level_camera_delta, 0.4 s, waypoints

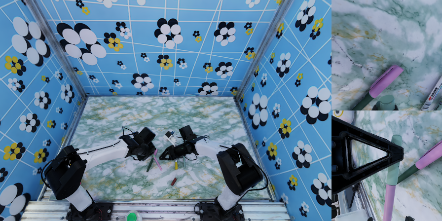R -11 812 333, -84 52 -15, 45 82 35, 31. L -79 833 372, 29 92 27, 79 -39 47, 17. Camera 895, 0 78 62, 100 0 0

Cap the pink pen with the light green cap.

R603494472553474469506 L573499542497542532483
